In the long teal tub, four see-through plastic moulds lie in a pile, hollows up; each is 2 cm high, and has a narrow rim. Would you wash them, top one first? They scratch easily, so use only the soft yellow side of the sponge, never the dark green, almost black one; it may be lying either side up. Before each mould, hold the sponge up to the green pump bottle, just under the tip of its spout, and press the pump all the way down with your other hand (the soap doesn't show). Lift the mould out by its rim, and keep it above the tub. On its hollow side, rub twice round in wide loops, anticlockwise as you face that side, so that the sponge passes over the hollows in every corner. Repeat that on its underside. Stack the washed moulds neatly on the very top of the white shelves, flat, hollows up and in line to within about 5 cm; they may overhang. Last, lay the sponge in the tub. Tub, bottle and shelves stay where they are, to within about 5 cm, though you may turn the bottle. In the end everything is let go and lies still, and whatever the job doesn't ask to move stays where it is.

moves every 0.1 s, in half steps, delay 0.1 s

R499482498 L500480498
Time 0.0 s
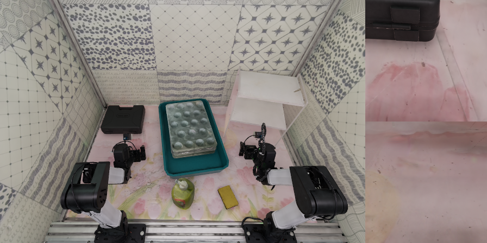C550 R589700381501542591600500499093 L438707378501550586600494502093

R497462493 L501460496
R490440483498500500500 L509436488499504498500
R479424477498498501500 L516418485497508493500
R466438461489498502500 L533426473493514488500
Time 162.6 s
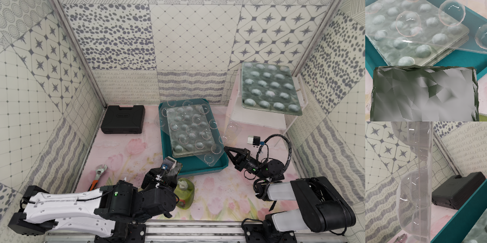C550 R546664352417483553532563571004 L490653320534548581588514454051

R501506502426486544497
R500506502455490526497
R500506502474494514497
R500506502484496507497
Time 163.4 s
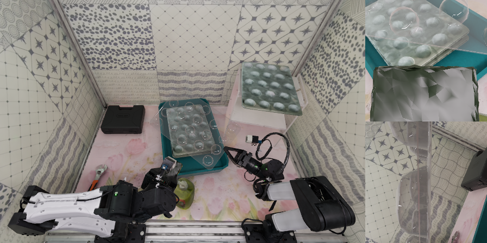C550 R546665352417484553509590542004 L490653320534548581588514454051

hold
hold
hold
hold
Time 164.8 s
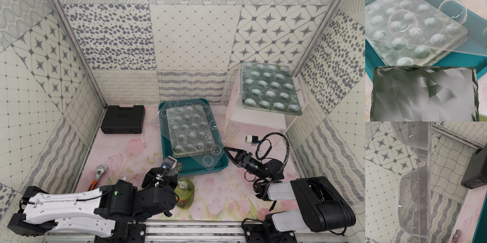C550 R546665352416484552509591541004 L490652322534548581588514454051

L510482570501512504500
L520484571501518506500
L520480579501518504500
L526474580501520502500
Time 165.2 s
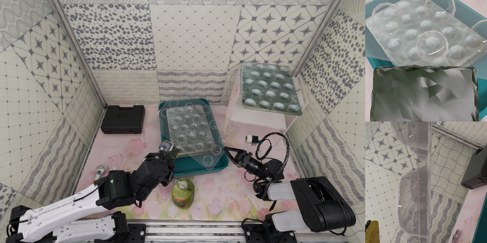C550 R546665352416484552509591541004 L487650335531549581589514457051

L528474581501520502500
L528474583501520502500
L523472584502520500500
L521470583504518499500
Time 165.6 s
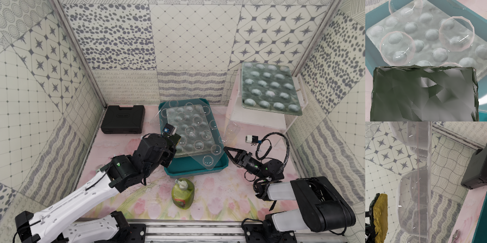C550 R546665352416484552509591541004 L488648349532552579587516454051

L519472585504518499500
L517476586504516501500
L514478588504516501500
L512480589504514499500
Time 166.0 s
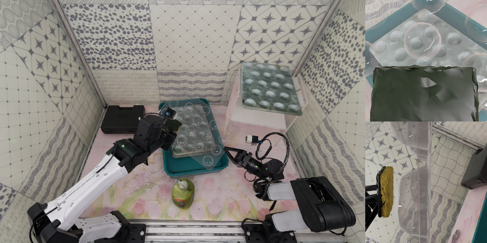C550 R546665352416484552509591541004 L489644363534552578585517451051

L506488588504514499500
L501494591502514499500
L500496586502512500500
L491514580504512499500
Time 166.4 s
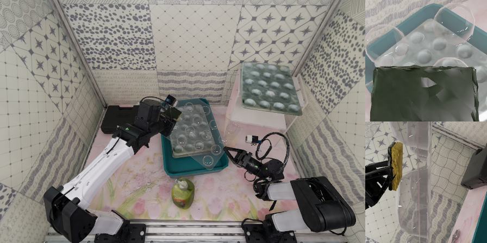C550 R546665352416484552509591541004 L488643378536553577584518449051

L485530572504512499500
L484532552504510499500
L486540544502508499500
L485548539502508499500
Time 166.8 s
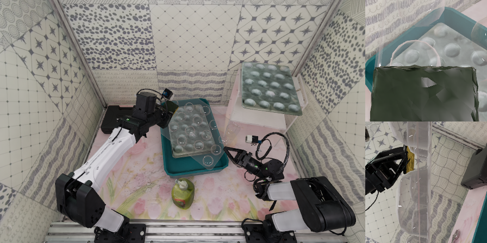C550 R546665352416484552509591541004 L484646388537553577583518447051

L469556509500506498500
L456560477
R500494498 L448558451
R501486496510502500498 L463548430
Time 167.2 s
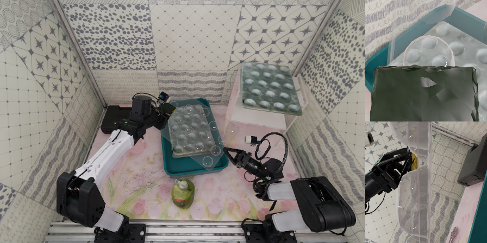C550 R546667353416487553509592537003 L480652389540551577582517446051

R501484496510502500498 L486546421
R501484496510500500498 L501538443
R500486498508502502498 L528534453
R500490498506500501498 L551532459
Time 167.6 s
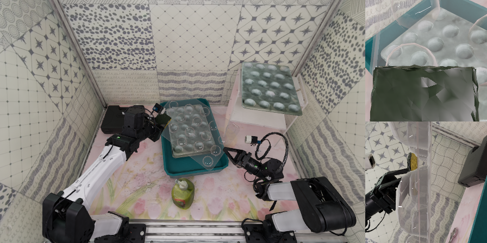C550 R546666352416486553510592539003 L477655378540550577582518446051

R500492498 L568538448
R500492498 L544534461496496501500
R499492496 L537534464496494501500
R499492496 L539534464496492501500
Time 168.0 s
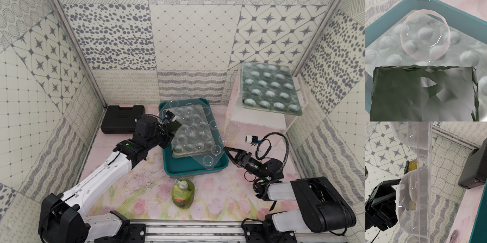C550 R546666353417486553510591539003 L488657371543550575579519442051

R499492496 L554534453496492501500
R499492496 L540536462493494503500
R499494496 L533534465495490503500
R499494498 L535536465496488501500
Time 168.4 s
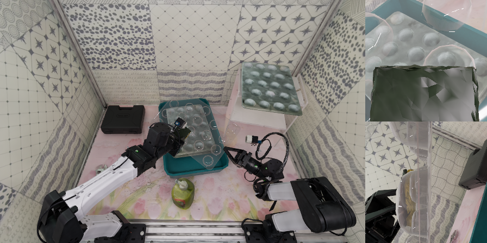C550 R546666353417485553510591540003 L498658364544550575579519441051

R499496498 L550540454495490503500
R500496498 L537540466495492503500
L534540469495490503500
L538542468495488503500
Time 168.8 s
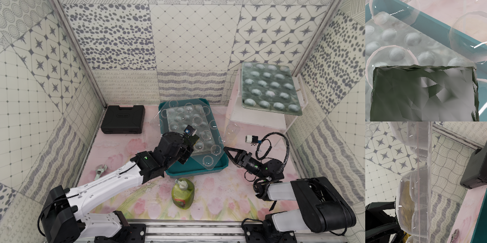C550 R546665352416485552509591541003 L507660356544550575579519441051

L551544457497490503500
L539542466495492503500
L534540469495490503500
L539540466495490505500
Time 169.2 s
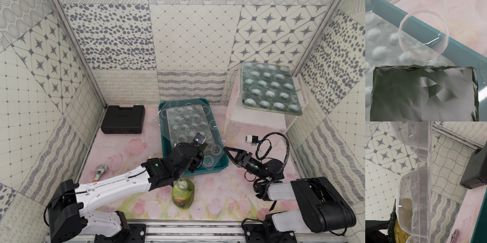C550 R546665352416485552509591541003 L516662349544549575579518442051

L554540455497492505500
L539540464496494507500
L537530490496492507500
L543518510497492505500
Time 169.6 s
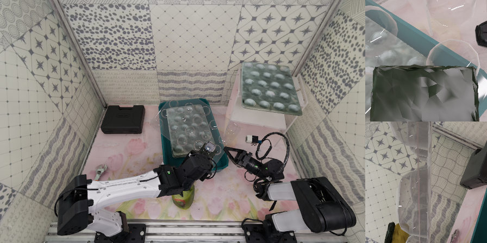C550 R546665352416485553509591541003 L525664342544549575580518442051

L553506535497494505500
L550502551496496507500
L542500557496496509500
L541498563496498509500
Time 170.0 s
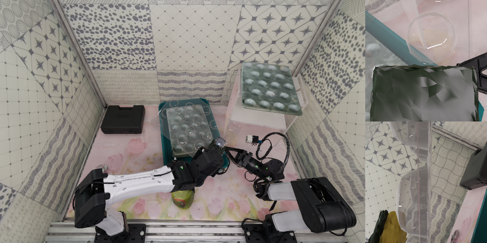C550 R546665352417485553509591541003 L535661347543548576581517444051

L540498567496498509500
L537504560495500511500
L539506561495502511500
L541506563495502511500
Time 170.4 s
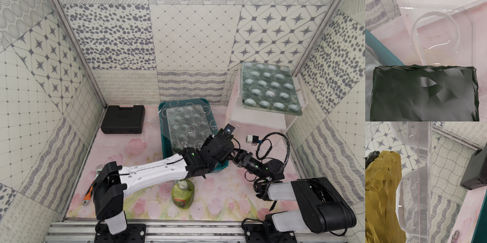C550 R546665352417485553509591541004 L543656357542548577582516445051

L531512552493502511500
L529514550493502511500
L529516550493502513500
L517514559493502513500
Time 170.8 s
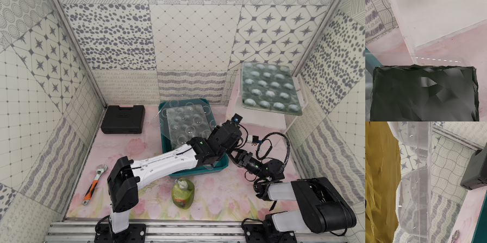C550 R546665352417485553509591541004 L549652364542547577582516445051

L497514565493500513500
L459522562493500513500
L436524563493500511500
L422526560495502511500
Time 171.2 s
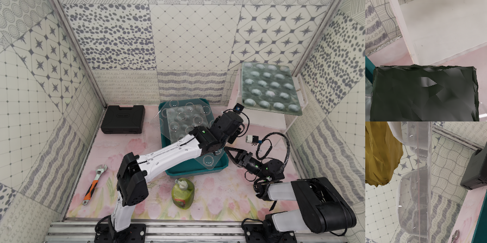C550 R546665352416485553509591540004 L551648374542548577582516445051

R500496500 L432524544495500511500
R500492498506502499498 L426518544497500512500
R499492498506502499498 L425518546497502512500
R500492498506502499498 L416518550496502509500
